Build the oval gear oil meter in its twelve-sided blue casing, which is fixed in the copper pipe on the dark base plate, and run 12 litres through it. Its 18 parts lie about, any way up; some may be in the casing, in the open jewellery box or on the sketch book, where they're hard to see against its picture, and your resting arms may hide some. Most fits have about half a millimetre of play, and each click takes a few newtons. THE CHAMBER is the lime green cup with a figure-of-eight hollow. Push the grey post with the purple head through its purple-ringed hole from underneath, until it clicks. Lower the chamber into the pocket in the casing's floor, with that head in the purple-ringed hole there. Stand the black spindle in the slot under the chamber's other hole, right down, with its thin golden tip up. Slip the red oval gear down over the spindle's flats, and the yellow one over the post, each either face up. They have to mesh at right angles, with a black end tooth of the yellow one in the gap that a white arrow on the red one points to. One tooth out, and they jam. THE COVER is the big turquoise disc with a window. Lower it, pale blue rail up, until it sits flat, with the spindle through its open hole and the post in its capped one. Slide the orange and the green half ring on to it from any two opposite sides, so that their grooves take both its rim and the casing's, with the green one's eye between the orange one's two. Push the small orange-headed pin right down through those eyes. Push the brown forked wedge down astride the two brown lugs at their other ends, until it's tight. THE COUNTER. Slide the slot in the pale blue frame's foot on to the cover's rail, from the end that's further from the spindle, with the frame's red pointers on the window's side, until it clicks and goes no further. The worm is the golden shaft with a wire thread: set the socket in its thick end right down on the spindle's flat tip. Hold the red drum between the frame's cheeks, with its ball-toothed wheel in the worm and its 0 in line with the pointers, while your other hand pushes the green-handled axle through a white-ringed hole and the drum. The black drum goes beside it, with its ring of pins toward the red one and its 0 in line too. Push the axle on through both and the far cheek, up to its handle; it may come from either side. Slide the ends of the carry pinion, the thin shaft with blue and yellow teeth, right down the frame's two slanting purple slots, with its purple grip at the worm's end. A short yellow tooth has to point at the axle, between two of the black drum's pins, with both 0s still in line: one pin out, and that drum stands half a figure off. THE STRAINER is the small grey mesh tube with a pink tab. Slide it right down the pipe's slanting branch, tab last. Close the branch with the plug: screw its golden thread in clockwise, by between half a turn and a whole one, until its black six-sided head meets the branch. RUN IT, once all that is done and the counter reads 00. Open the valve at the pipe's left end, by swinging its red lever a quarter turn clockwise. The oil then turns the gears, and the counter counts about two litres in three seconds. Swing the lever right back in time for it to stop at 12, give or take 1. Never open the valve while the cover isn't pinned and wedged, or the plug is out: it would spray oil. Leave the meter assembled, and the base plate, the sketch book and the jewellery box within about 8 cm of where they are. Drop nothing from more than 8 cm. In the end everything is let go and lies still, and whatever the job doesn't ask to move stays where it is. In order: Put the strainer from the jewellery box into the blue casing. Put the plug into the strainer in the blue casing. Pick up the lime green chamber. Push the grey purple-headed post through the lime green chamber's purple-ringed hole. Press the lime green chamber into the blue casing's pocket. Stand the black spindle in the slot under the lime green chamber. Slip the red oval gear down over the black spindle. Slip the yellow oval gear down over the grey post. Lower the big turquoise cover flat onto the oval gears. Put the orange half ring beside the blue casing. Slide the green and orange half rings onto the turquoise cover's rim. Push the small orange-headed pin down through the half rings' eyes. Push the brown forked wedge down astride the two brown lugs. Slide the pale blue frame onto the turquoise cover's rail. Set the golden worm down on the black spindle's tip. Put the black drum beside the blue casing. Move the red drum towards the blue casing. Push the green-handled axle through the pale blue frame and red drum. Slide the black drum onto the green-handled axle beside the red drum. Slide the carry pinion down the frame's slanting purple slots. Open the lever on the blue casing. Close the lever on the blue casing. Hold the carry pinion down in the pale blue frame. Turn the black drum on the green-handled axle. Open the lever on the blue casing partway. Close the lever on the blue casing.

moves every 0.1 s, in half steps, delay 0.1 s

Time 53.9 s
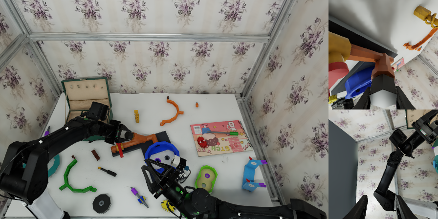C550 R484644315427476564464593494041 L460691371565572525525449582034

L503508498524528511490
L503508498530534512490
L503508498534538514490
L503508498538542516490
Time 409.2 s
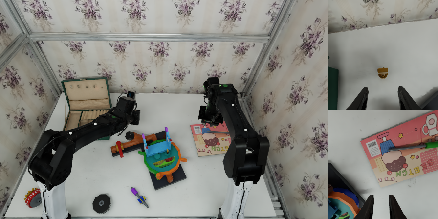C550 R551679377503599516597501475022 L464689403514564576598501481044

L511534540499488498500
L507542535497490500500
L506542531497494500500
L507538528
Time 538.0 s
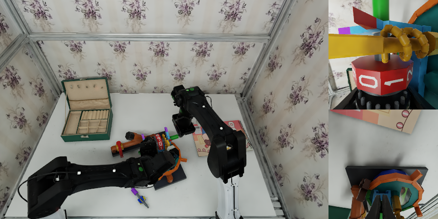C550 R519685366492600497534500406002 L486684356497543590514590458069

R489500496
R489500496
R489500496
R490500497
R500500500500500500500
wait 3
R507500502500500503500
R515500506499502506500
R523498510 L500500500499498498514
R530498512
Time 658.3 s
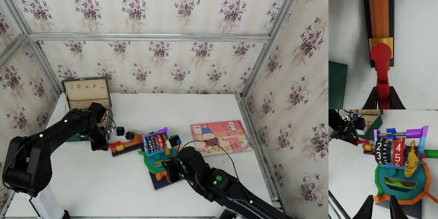C550 R501675332445561557582526551024 L434702362516599504530499405016

hold
hold
hold
hold
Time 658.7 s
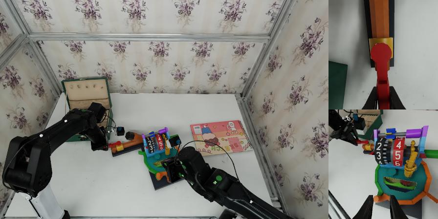C550 R501675332445561557582526551024 L434702362516599504530499405016

hold
hold
hold
hold
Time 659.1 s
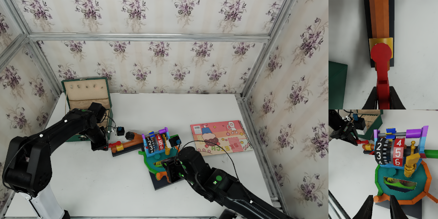C550 R501675332445561557582526551024 L434702362516599504530499405016

hold
hold
hold
hold
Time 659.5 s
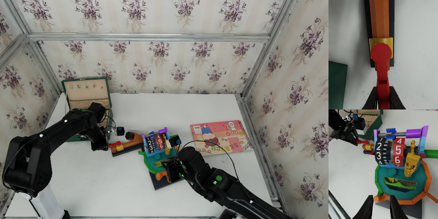C550 R501675332445561557582526551024 L434702362516599504530499405016

hold
hold
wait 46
L502500496500492500500
L504500492500482500500
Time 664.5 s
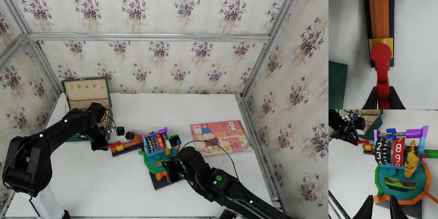C550 R501675332445561557582526551024 L434702362516599504530499405016

L504500489502474499500
L505500483502472499500
L504500476501462502500
L503500468498452501500
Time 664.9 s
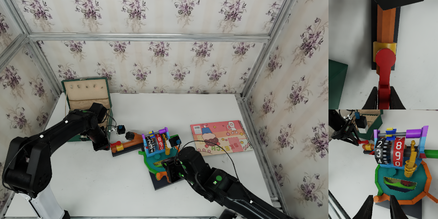C550 R501675332445561557582526551024 L435702362517598507540500408016

L503500462497446502500
L508500461496442501500
L510500461496440501500
L510500461497438500500
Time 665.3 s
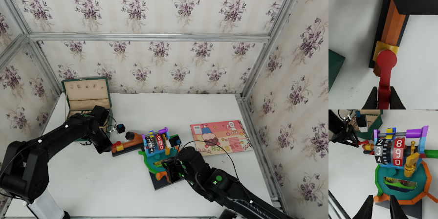C550 R501675332445561557582526551024 L437702360514598511560501420016

L514500463496438498500
L516500465496438498500
L517500466496440498500
L518502465496440498500
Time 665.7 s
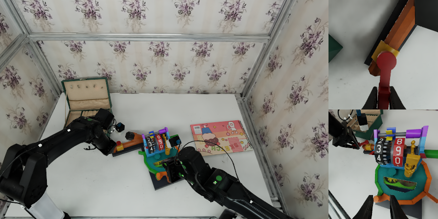C550 R501675332445561557582526551024 L439702358510598515580501440016

L517502464496440498500
L516504462494440499500
L517504464493440498500
L516504465494440499500
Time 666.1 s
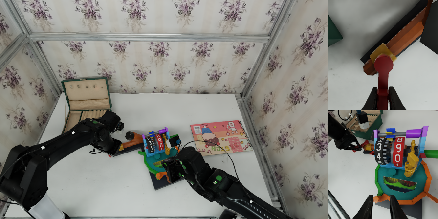C550 R501675332445561557582526551024 L443701356506598518593501464016

L514504469494440499500
L515504470493440501500
L517504474492442499500
L519506475490442500500
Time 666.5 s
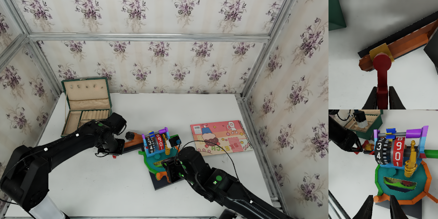C550 R501675332445561557582526551024 L447701355502598521600500492016

L518508478490444500500
L518506478491448502500
L514506479491458502500
L515506480493460501500
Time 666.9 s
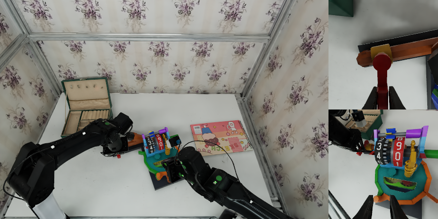C550 R501675332445561557582526551024 L450701356497598520598499518016

L515506480493462501500
L515506480493464501500
L511506481493476501500
L507506479493486501500
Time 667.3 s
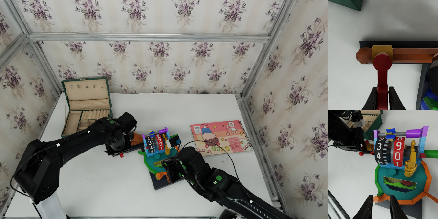C550 R501675332445561557582526551024 L451701356493598519593499536016

L510506480493494501500
L510506480493496501500
L510506480493500501500
L510506480
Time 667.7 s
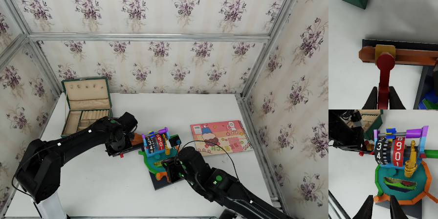C550 R501675332445561557582526551024 L451701356492598519592500540016

L510506480
L510506480
R487496510506500501476 L507502487497502500516
R476490521511500501476 L505498491500502500516
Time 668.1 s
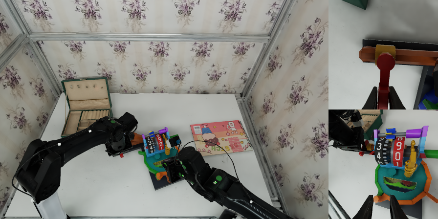C550 R501675332445561557582526551016 L452701356493598519592499540020

R466486534517500499492 L498498491498500501509
R461480541521502501500 L491500492
R461470544527502502500 L485488491497498505500
R459460548529502505500 L481474495498498507500
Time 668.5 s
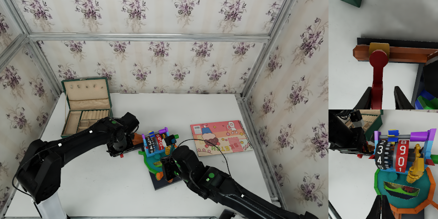C550 R497677335446560559582522552000 L453701356494598520592498540032

R458454551529504505500 L483462491498498507500
R458452551529504505500 L485454487498498507500
R458454551529504505500 L485450484499498506500
R459456548531504504500 L485446481
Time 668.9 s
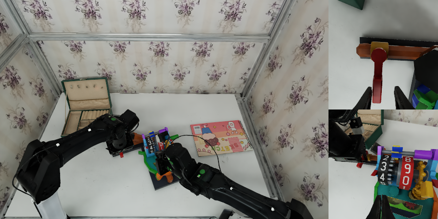C550 R491675341447554565583517553000 L454696356495598519592497540033

R470462536524502504500 L489446483500512500500
R480466523518502504500 L490446485498522494500
R490468513514502505500 L497444490500532490500
R493472511511502504500 L505440493500540487500
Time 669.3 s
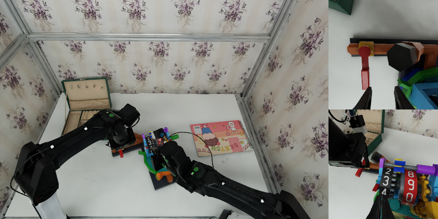C550 R488674346447549570583513554000 L459688358504597523593488534033

R493476508508500504500 L506440501502542486500
R492480506507500502500 L507440502502544483500
R494482505507500502500 L508442501502544483500
R495488504 L511444501502544483500
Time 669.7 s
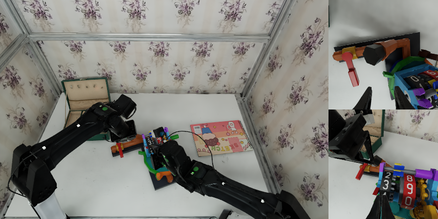C550 R487671347447546571583513554000 L465678361521595525596475515033

R498496501 L514448502502546483500
L515456503501546482500
L515472503498546484500
L518484504496546485500
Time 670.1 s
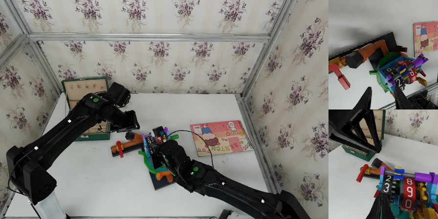C550 R487670347447544572583512554000 L471666365541588525591460493033

L521490501496546485500
L523490500496546482500
L522494498498546481500
L522496498498546481500
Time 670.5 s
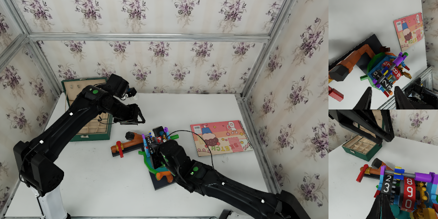C550 R487670347447544572583512554000 L477660368556581517582449473033

L522506498498546481500
L523510497498546478500
L523522494498546478500
L522526493500546477500
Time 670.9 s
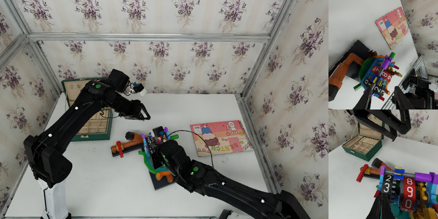C550 R487670347447544572583512554000 L483658371569572506567441455033

L524536491500546477500
L524542491500546474500
L521546488500540477500
L516544488500534480500
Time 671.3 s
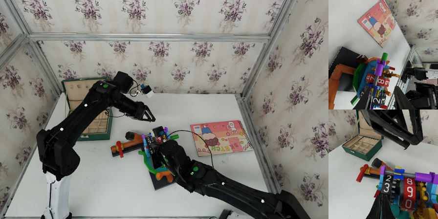C550 R487670347447544572583512554000 L489662371577563491547434441033

L510538490501528482500
L507536489500524484500
L503534490498518491500
L498536491495514494500
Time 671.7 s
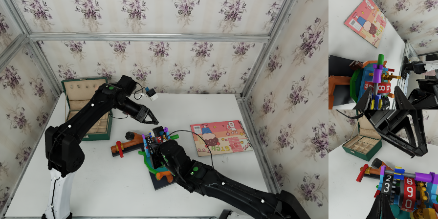C550 R487670347447544572583512554000 L493665371581556483533432434033

L497536490495512497500
L497536490493510495500
L497538490493510495500
L497540490492510496500
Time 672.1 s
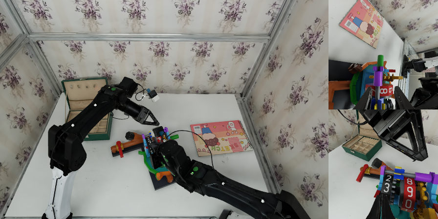C550 R487670347447544572583512554000 L494667371582553480527432431033

L494542489492508499500
L491538489491506502500
L489532489490504503500
L489530489490502503500
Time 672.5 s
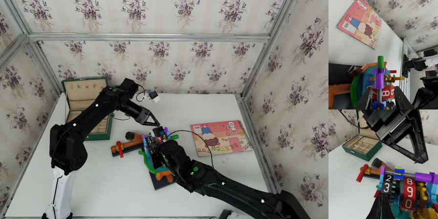C550 R487670347447544572583512554000 L494668371583551478523433430033

L489530489488502504500
L489530489488502504500
L491524489490502503500
L491520492492502503500
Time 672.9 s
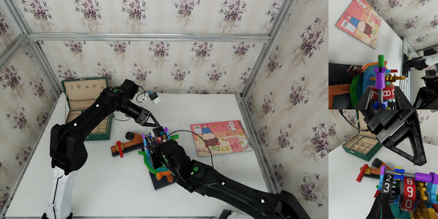C550 R487670347447544572583512554000 L494670370583551477522432430033

L493514495492500503500
L494506499
L496500501
L497498502
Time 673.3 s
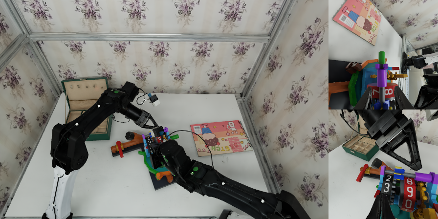C550 R487670347447544572583512554000 L494672369582551474523430432033

L498496501
hold
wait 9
L512504499502500499492
L519510495500500500492
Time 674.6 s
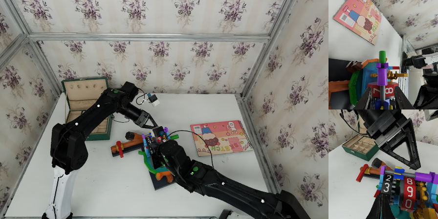C550 R487670347447545572583512554000 L493672369582551474523430433031

L525514493500500500495
L525510493
L527510492
L525508493
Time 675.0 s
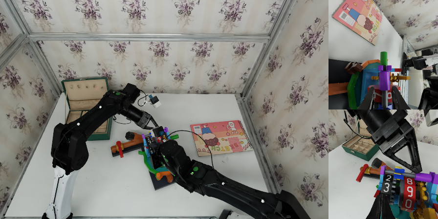C550 R487670347447545572583512554000 L495675369582551474524429434024

L520506497
L520504497507498499500
L520504497507498499500
L516500498506500501500
